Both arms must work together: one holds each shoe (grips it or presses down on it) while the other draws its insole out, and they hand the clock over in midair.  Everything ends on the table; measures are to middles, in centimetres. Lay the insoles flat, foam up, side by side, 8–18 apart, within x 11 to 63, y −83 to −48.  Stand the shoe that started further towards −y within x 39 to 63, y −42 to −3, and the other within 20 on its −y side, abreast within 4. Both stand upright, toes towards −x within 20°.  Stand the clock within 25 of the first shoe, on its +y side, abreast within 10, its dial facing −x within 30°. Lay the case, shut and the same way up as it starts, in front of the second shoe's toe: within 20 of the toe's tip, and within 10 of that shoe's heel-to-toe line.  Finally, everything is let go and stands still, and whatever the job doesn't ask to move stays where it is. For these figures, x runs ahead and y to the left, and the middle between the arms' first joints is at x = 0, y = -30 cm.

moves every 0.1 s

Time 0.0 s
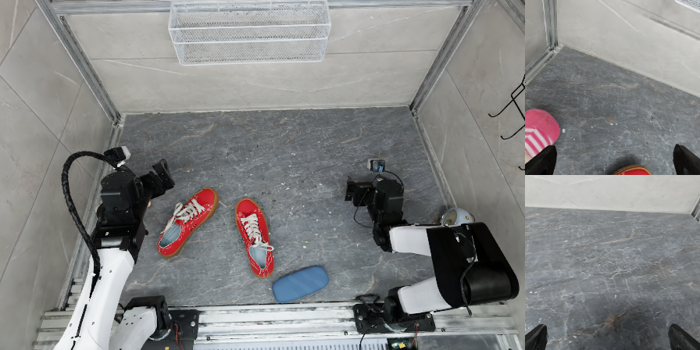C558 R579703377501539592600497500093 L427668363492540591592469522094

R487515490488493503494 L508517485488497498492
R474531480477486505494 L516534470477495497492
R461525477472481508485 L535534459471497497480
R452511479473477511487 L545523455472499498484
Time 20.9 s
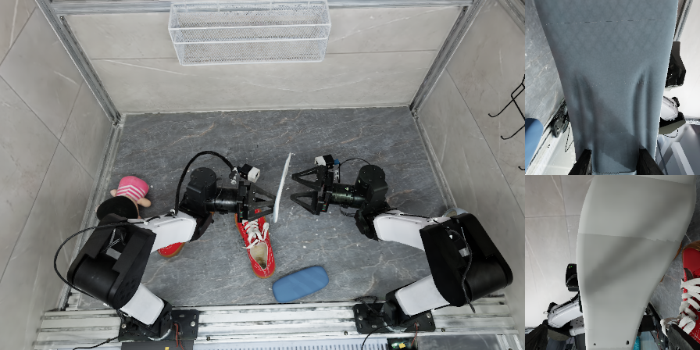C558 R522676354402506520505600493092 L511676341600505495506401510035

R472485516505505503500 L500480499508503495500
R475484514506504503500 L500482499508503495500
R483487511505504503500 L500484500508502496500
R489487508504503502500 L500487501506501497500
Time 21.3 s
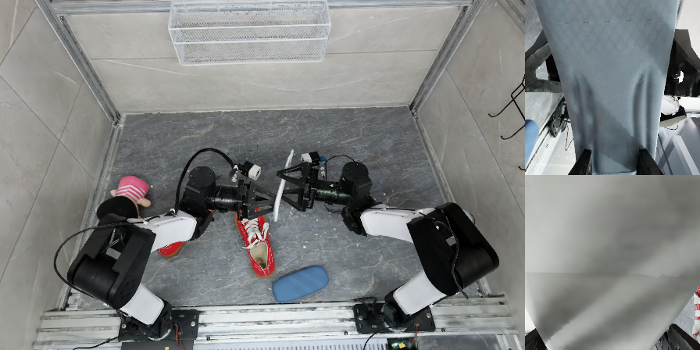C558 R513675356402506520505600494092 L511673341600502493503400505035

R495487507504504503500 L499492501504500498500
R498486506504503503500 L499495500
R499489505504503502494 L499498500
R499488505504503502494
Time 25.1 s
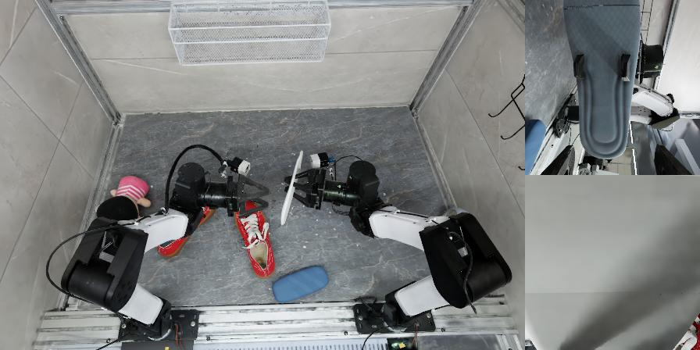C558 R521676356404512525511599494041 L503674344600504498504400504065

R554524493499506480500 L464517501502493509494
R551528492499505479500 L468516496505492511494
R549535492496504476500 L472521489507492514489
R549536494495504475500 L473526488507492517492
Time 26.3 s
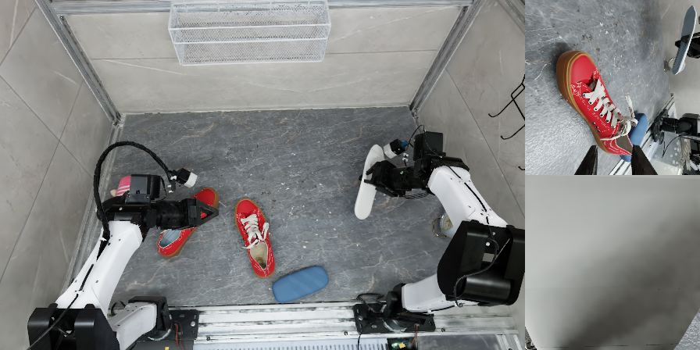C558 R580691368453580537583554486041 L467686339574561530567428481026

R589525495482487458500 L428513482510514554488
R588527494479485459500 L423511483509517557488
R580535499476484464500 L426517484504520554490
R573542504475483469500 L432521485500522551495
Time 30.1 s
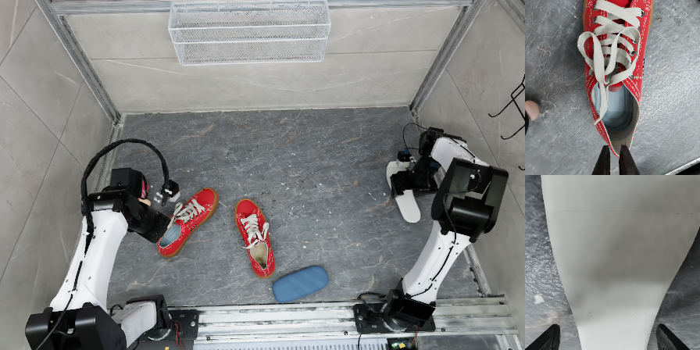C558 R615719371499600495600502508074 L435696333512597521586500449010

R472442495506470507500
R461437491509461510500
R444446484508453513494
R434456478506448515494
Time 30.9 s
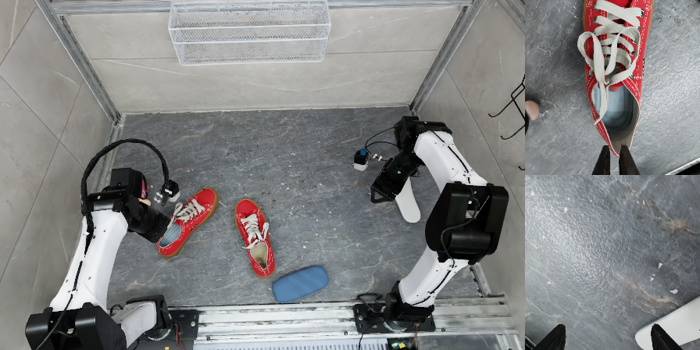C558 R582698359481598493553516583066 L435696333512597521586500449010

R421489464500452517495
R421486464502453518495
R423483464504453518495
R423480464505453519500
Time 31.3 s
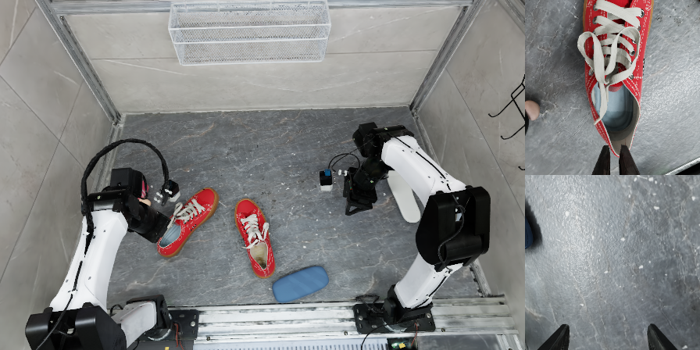C558 R558695350474595483503518598060 L435696333512597521586500449010

R424479465507452520500
R424478466508451521500
R426481468509449522500
R426484469510447523500
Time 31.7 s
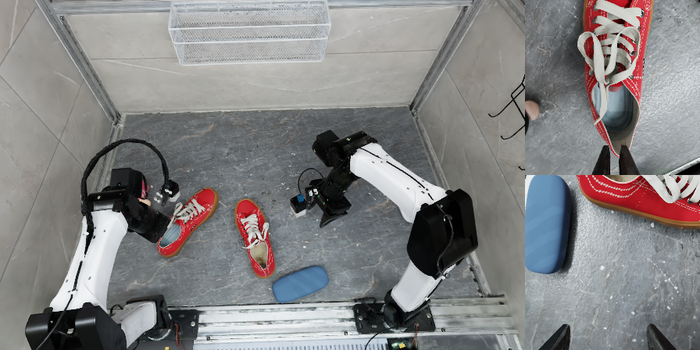C558 R535691338469592475450507586059 L435696333512597521586500449010

R432498468506449521500
R437511468503451518500
R450519472500460514500
R460518476499468511500
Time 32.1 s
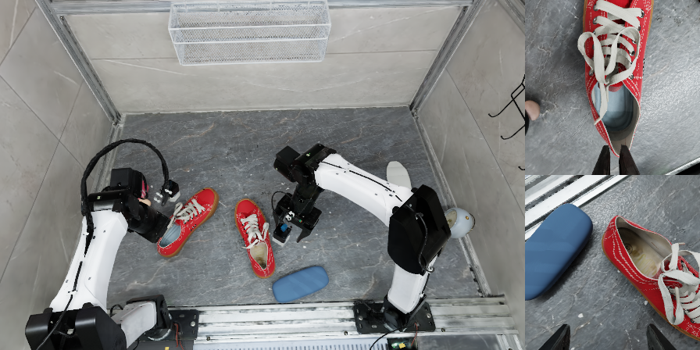C558 R518696328473589462415496552059 L435696333512597521586500449010

R475509485499480509500
R484501493499490507500
R491496498499496505500
R493495499498498504500
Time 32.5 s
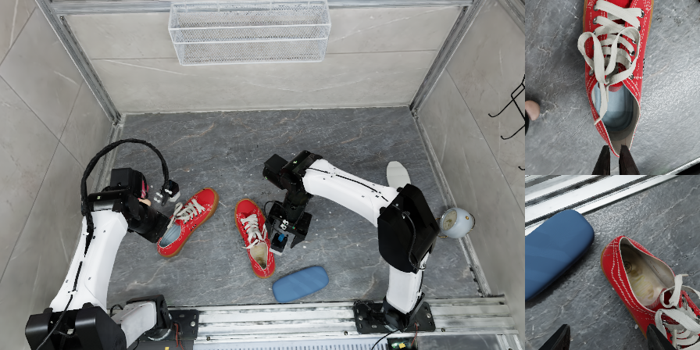C558 R514698325474588460409492540059 L435696333512597521586500449010

R493496499498499503500
R494497498497500503500
R496498497497500502500
R498499497
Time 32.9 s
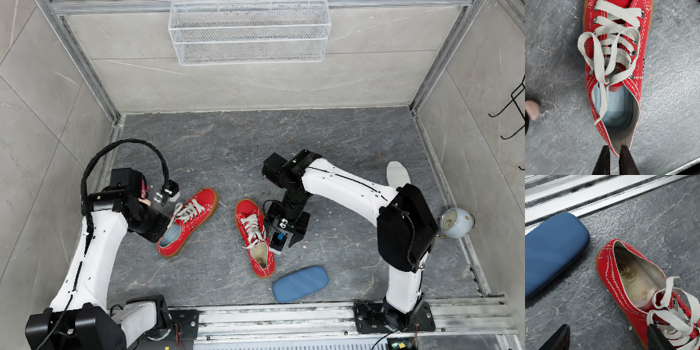C558 R513697325472587458409490540059 L435696333512597521586500449010

R499499498
hold
hold
hold
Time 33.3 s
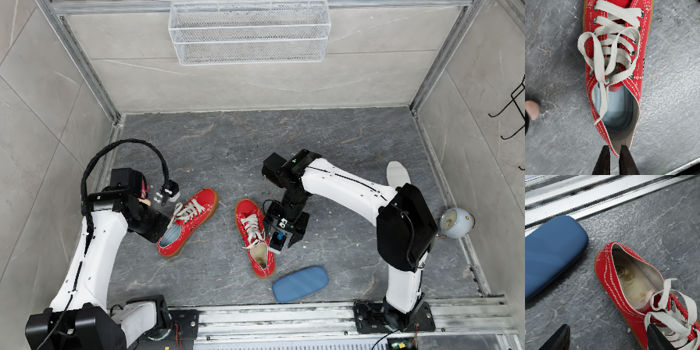C558 R513697325472586458409490540059 L435696333512597521586500449010

hold
hold
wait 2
R498507503504499499500
R495512505509498499500
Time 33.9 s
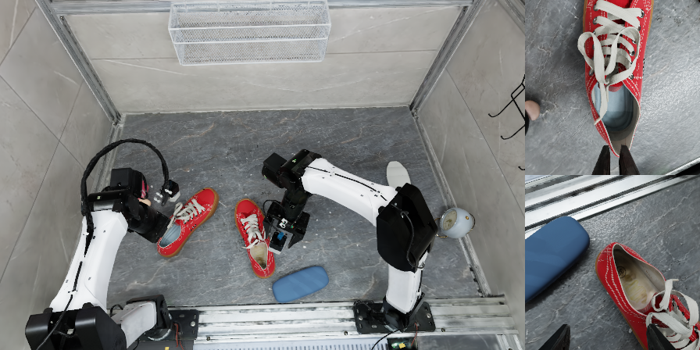C558 R513697325472586458409490540059 L435696333512597521586500449010

R494520502510497499500
R494526497510497498500
R495529493508498498500
R494527494507499499500
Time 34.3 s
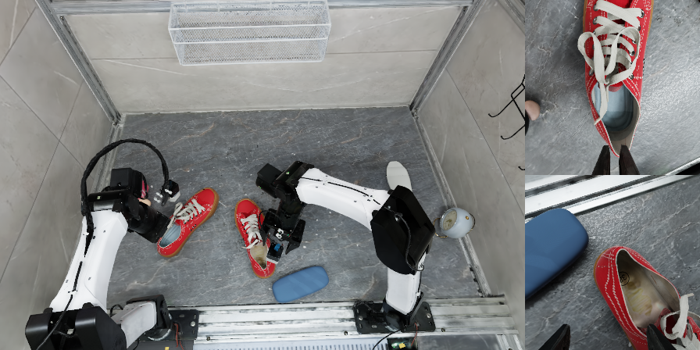C558 R511704322475589461407490535059 L435696333512597521586500449010

R495525495505501500500
R496523496504501500500
R497518498504501500500
R498516497503501499500
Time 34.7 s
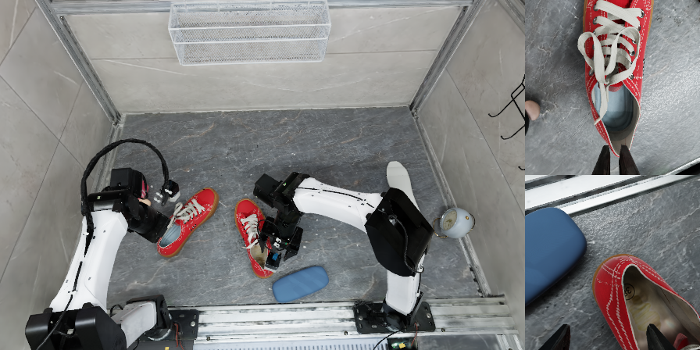C558 R510710319475589462407489534059 L435696333512597521586500449010

R500516497502501498500
R502515497502501498500
R502514498502501498486
R501512499502501498486
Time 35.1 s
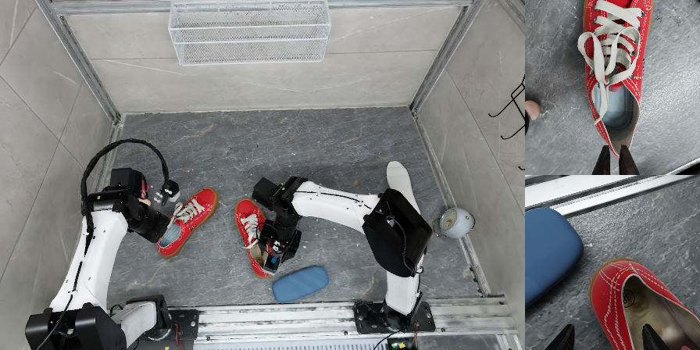C558 R509712318475589462407488534049 L435696333512597521586500449010

R502512500502501498476
R505513499501501497483
R508516498500501496478
R511519496500501494486
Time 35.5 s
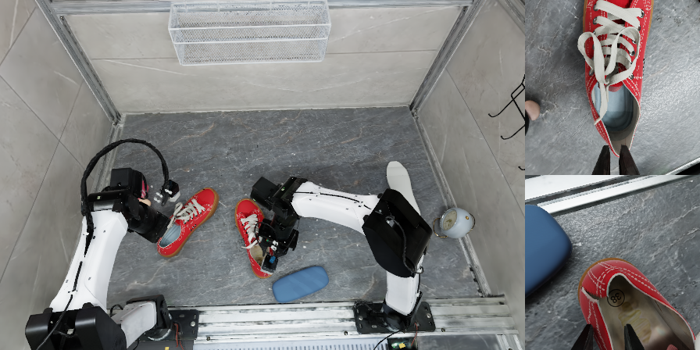C558 R507711319472589464407484533022 L435696333512597521586500449010

R513520495499502493485
R513523496499503492490
R512523496499503492482
R512524497499504492485
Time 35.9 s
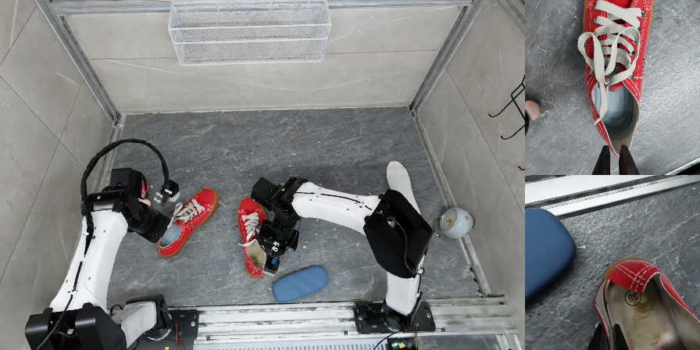C558 R507711318471588463406483531005 L435696333512597521586500449010

R512524498499505492493
R516522497499504491500
R517522497499504490500
R517522497499504490500
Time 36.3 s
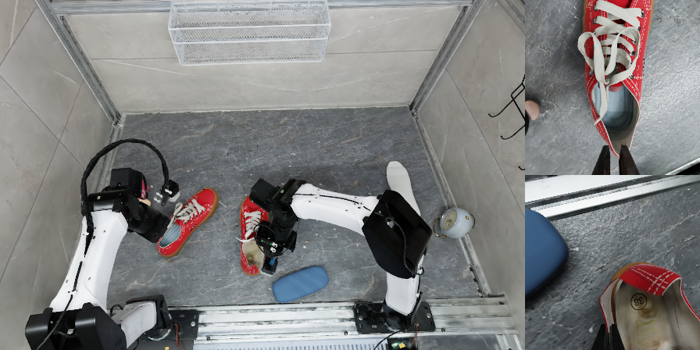C558 R506712318470588463407482531003 L435696333512597521586500449010

R517522497499504490498
R518522497499504490498
R518522497499504490498
R518522497499504490498
R518522497499503490498
R518522497499503490498
R518522497499504490498
R518521497499504490498
R523513493497503487498
R528505489495503485498
R528492488495503485498
R528479488495503485498
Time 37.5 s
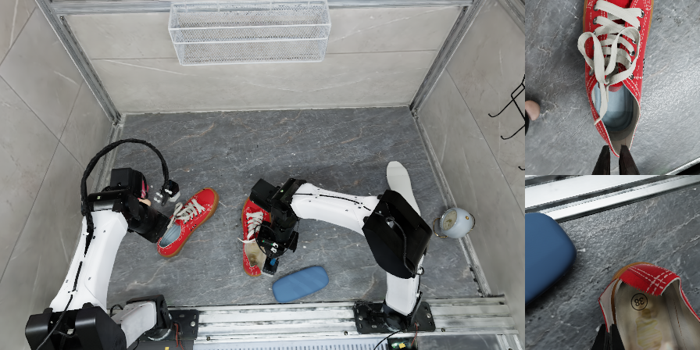C558 R508711317475589461406487532003 L435696333512597521586500449010

R521466493496505488498
R510455500499507493498
R501450511503515497498
R499449517505522498498
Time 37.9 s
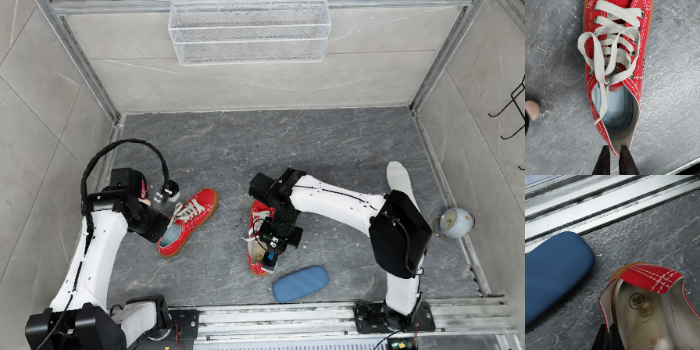C558 R510702317480589459408498539003 L435696333512597521586500449010

R501450526507532498498
R501450534509540499498
R503455542509547499498
R504459547509551499498
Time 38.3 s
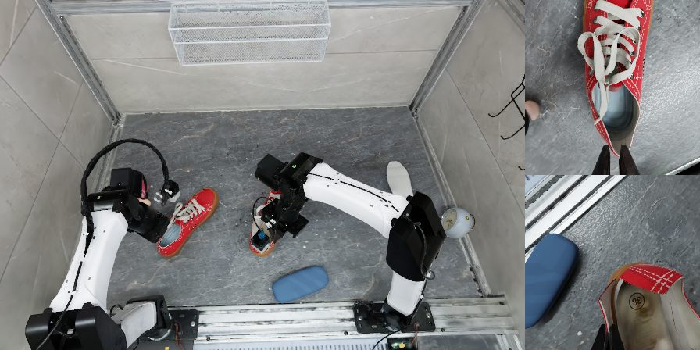C558 R510691325472592471428501570003 L435696333512597521586500449010

R503467553508553499498
R502471559509554500498
R502476565511555501498
R503478569512556501498
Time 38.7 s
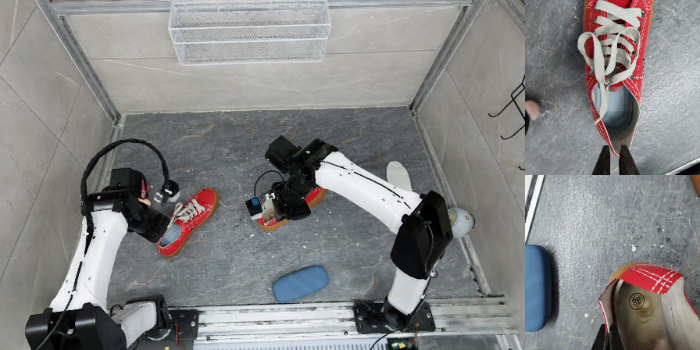C558 R513688338469594487472504596003 L435696333512597521586500449010

R504481574512556502498
R505483577513556502498
R506485580513557503498
R508487580513557503498
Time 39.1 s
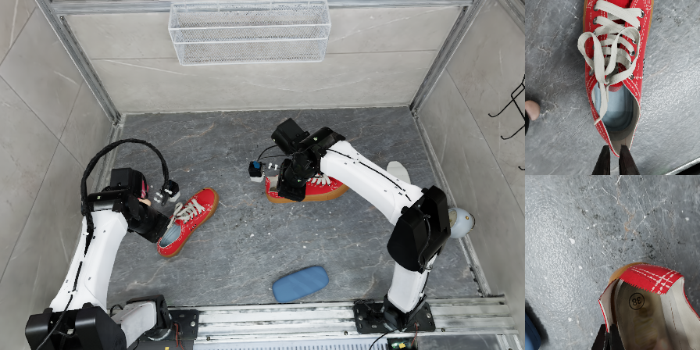C558 R515686356471595508524499597003 L435696333512597521586500449010

R510483579514557504498
R511478579516557505498
R512475576517558507498
R513475573518558509498
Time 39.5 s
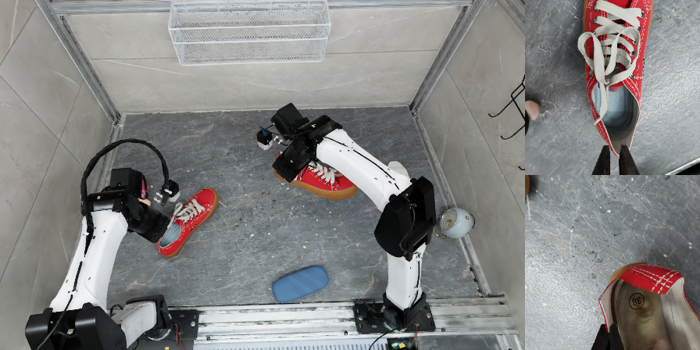C558 R517686374479594526569495572003 L435696333512597521586500449010

R513478568518558510498
R513481565518558511498
R511487561518557512498
R510491558518556513498
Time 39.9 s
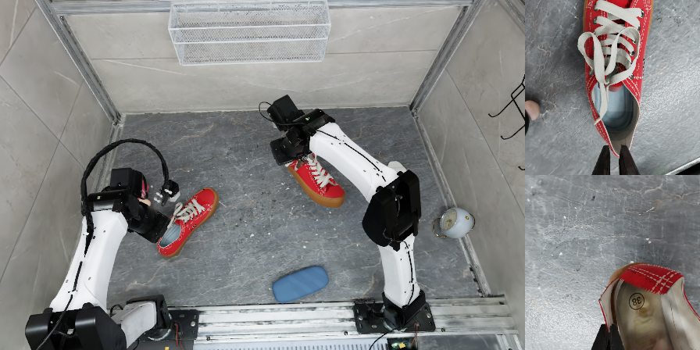C558 R518687388491591540596497528003 L435696333512597521586500449010

R508497554518550512498
R505501552518545511498
R502505549517535509498
R499507546517526507498
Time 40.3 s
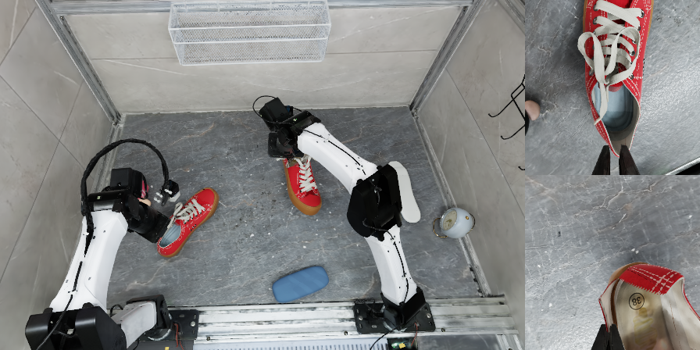C558 R518696398502590545600502491003 L435696333512597521586500449010

R497509542516517505498
R496509540515512504498
R496507538514509503498
R496505538514507502498
